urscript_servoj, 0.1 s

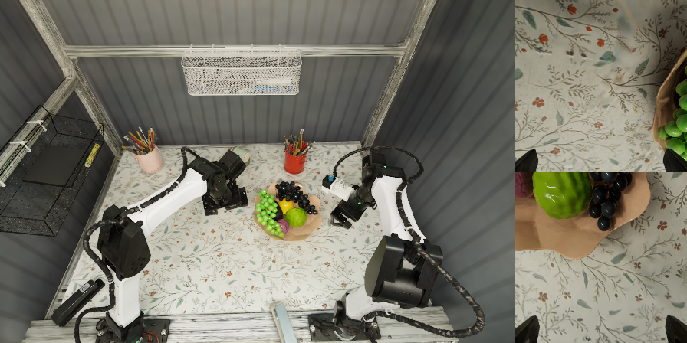R joints -14 89 76 -70 -14 -60, 297 -335 148, 18 22 -96, 74 -67 -2, 96. L joints -39 115 105 -67 1 -49, 335 29 131, 15 -14 -98, 15 -98 16, 95. Camera -123 -59 878, 63 -1 -77, -3 -100 -1
servoj([-0.2518, 1.5455, 1.3349, -1.2255, -0.2448, -1.0532]) # right
rq_move(4) # right
servoj([-0.6721, 2.0024, 1.8254, -1.1759, 0.0256, -0.8481]) # left
rq_move(7) # left

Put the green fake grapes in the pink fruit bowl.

rq_move(2) # right
servoj([-0.6625, 1.9287, 1.7723, -1.1292, -0.0102, -0.8225]) # left
rq_move(5) # left
